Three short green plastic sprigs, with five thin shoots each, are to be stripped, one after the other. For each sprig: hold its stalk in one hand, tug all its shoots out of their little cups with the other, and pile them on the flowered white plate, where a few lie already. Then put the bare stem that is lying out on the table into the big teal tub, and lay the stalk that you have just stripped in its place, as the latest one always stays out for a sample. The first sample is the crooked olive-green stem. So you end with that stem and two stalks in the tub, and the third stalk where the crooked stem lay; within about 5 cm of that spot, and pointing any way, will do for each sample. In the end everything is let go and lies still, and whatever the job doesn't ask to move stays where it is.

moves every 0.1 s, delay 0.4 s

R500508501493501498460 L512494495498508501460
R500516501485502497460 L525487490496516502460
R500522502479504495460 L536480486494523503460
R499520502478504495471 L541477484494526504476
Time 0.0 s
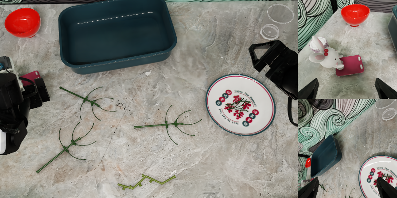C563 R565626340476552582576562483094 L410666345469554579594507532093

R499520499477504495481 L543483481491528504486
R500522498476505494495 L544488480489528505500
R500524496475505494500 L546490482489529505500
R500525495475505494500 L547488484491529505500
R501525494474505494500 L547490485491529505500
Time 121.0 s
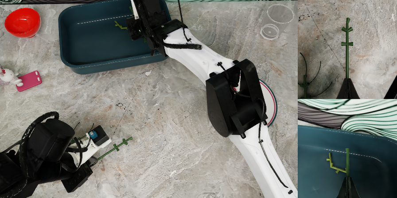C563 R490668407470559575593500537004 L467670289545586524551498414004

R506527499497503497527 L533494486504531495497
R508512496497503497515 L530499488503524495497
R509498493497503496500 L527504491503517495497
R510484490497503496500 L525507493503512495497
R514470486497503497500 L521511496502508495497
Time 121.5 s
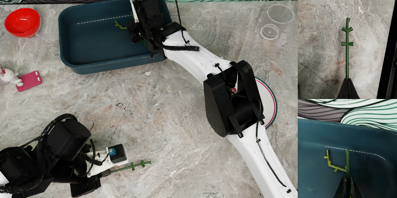C563 R490670407470559575593501537029 L475671284550586506518497402004

R516455483499503498500 L516515497502505496497
R516451484500503499500 L512515497501503497497
R524463480497506498500 L510509497501503497497
R533483474491508497500 L509504499501502497497
R539501470486510496500 L507501500501502497497
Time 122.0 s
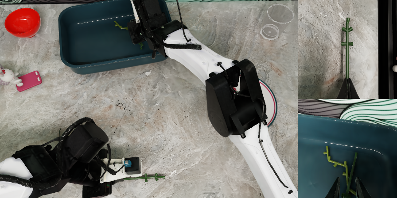C563 R492666404472563573593500536027 L481676282552585501505498400004

R543510469485511495500 L504502497500502498527
R543512468485511496500 L503502496500502499527
R544511465484511495500 L502503495499502499518
R535507472488509496500 L502502495
R535505472488509496500 L500491495499498500500
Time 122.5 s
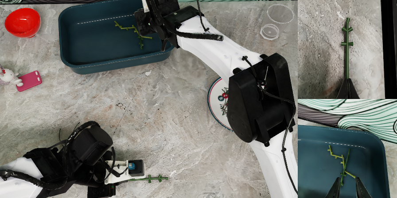C563 R501653396475567570595503531027 L483679282554584501504499400011

R537508469487509496500 L498479495499494500500
R541511463485510496500 L496468496499491500500
R535510469487508496500 L497471497499492501500
R535509468486508496500 L488478500498491502500
R536509466486508496500 L478485500497490504500
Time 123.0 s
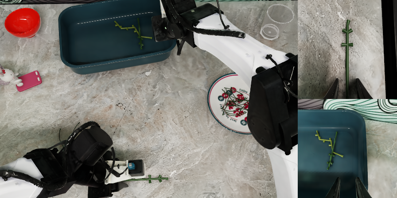C563 R513654386483577562598505521027 L483678282554584502505499400029

R541513460483509496500 L470485502497488504500
R535512465485508496500 L475487503498490503500
R534511465485507496500 L469493503497489503500
R535512463485507496500 L463497504497488503500
R539514457482508495500 L456499506497486503500
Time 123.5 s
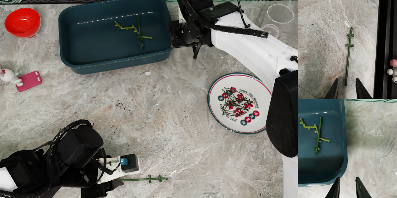C563 R526655376489585552599506511027 L479668282555583510517500401029

R535512463485507495500 L464503499497491503500
R534512462484507496500 L464507495495493503500
R535513459483507496500 L462508495495493503500
R539514455481508496500 L457507498496491502500
R534513460484507495500 L468506495496495501500
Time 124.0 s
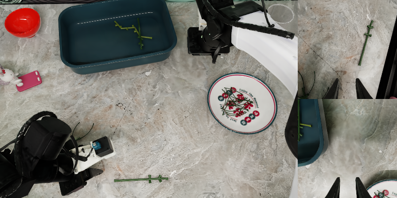C563 R538655368494591541600506501027 L465664288551583522538501408029

R533512459483506495500 L470506493496497501500
R532513458483506495500 L471505494496497500500
R532513458483506496500 L469504495497495500500
R531512459483506496500 L475503495497497499500
R523511466486504496500 L487502494497501499500
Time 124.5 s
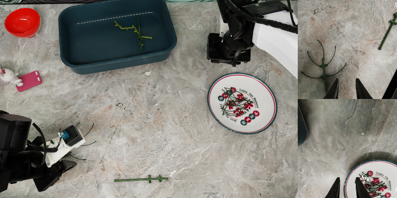C563 R550656358498596529600505492027 L450665292544585530554501416029

R517510469487502496500 L492501494498502498500
R514511470488501496500 L494499496499502498500
R514510471488501497500 L492497498499500498500
R513510473489501497500 L495497498
R512509474490501497500 L497497498499501497500
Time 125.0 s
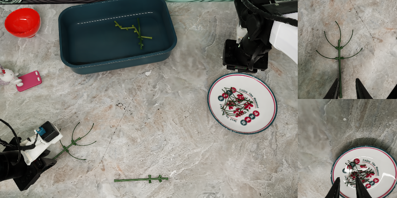C563 R559657351500598520599503484027 L438667293539586533563501423029

R511509475490501496500 L497495500
R511509475490500496500 L497494501500501497500
R511509475490501496500 L497494501500501498500
R510509476490500497500 L500494500
R509508477491500497500 L502493499500502497500
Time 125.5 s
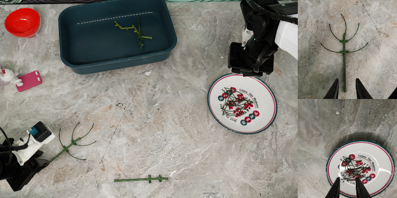C563 R562658348501599515598502482027 L432668293537587534567501426029

R507508479491499497500 L504494499500502497500
R506508479491499497500 L505494499500502497500
R505508479491499497500 L506494499500502497500
R505508480492499496500 L506494499500502497500
R505507483493499497500 L505495499500502497500
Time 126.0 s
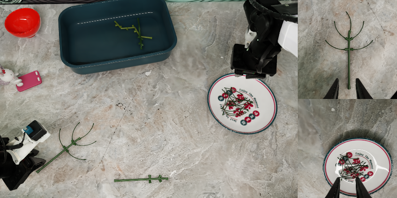C563 R563658347501599514598502480027 L431668293536587535568501427029

R504505488495499497500 L504496499
R502502494498499498500 L503498499
R502501498
hold
hold
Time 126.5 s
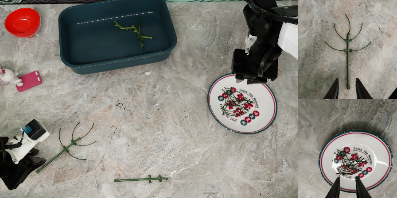C563 R564660342502600507598500481027 L432667293538586534567500426029

hold
hold
hold
L498515500
L497530499
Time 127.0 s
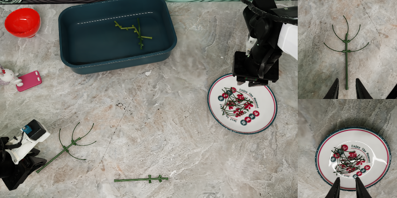C563 R564660342503600507598498481027 L432666293539586534567499426029

L497538498
L497538498
L496525503503499502500
L496518506504499502500
L497514505504499502500
L497514502
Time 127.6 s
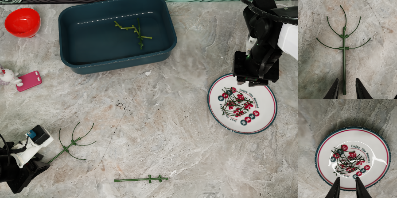C563 R565660342503600507598498481027 L432677291540586530566495425029

L499512499501499501488
L499508499501499501488
L499506498501499501493
L499506497
L500507495
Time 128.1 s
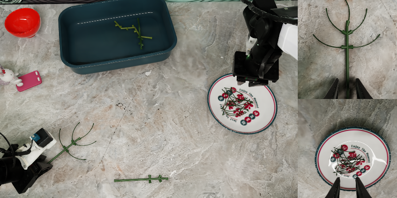C563 R565660342503600507598498481027 L431680293539586533567498425021

L500507495
L500507495498500500483
L500506494497500500483
L500505493497500501500
L500505493497500501500
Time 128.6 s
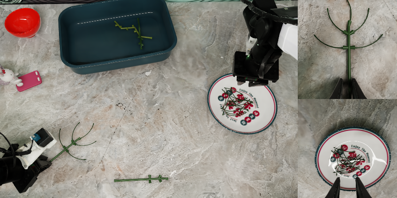C563 R565660342503600507598498481027 L431680294539585535567500425011

L500505493497499501500
L500505493497499500500
L500490493496500500497
L500475494496500500497
L500462495497500501497
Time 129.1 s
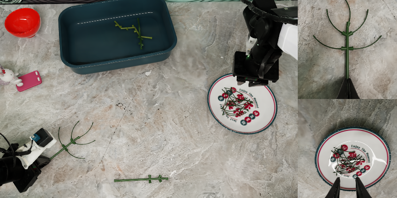C563 R565660342503600507598498481027 L431680294539585536567501425004

L507456502500499501497
L516457505501498500497
L530471505500495498497
L537482509500490497497
L539487514502485497497
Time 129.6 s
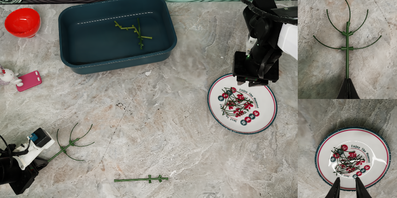C563 R565660342503600507598498481027 L431673293538586534567500426004

L525490518503483497497
L524490523506480497497
L528488529508480496497
L540487529510483496497
L532486529510483495497
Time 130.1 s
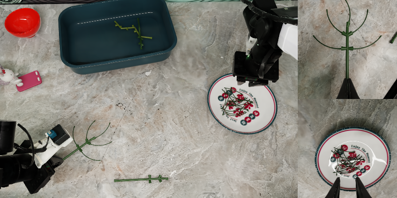C563 R565660342503600507598498481027 L447669290539587530564498423004

L533483532512481494497
L539480534513481492497
L548478533514483491497
L543474533513484490497
R496501497499505500500 L546469536515484489497
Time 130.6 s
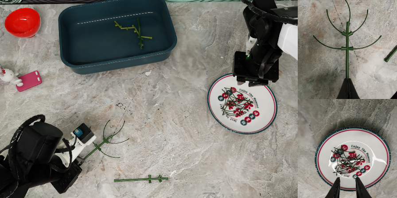C563 R565660342503600507598498481027 L457672292532588534573500432004

R492501495499510501500 L551467536516484488497
R490502493499515501500 L558471534515485488497
R490502493499513501500 L548473530513486488497
R489501493499515501500 L548472530513486488497
R489501493499516501500 L551472528513486488497
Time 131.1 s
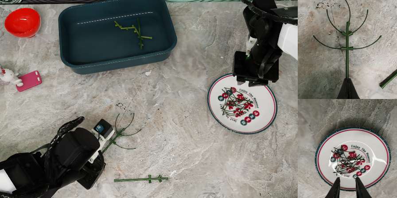C563 R564660342503600507598498478027 L470673296526587542580505440004

R488502492499518501500 L558474527512486489497
R490502492498515500500 L549476524511488489497
R490502492498516500500 L548476524511487489497
R490502492498517500500 L548478523511487490497
R489502491498518501500 L556480522511487490497
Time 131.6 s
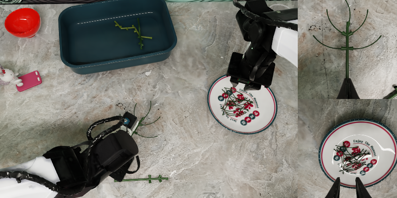C563 R560661339503600505592499462027 L486673301523584550586507449004

R491502491498515500500 L546481519510489491497
R491502491498515500500 L544482518510488491497
R490502491498516501500 L545484519510487491497
R489502489498518501500 L552487519510487492497
R491502490498515501500 L542487515509489493497
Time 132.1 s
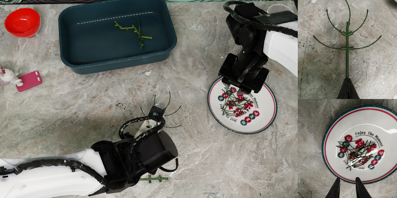C563 R556662337503600504584500446027 L502673305521580557591506459004

R489502490498517501500 L537487514508489494497
R488502490498518501500 L533486513508490495497
R488503490498518501500 L535487513508490495497
R491502492498514500500 L527488509507492495497
R490502491498516500500 L516488506506494496497
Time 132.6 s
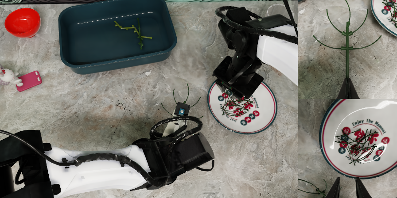C563 R553662334502600502572500430027 L519674310517576563595504470004

R489502490498518501500 L509486506506495497497
R488503489498519501500 L508485506506496497497
R491502491498514500500 L509484505506497496497
R492502493498513500500 L510485505505497496497
R493501494498512500500 L510485505505497496497
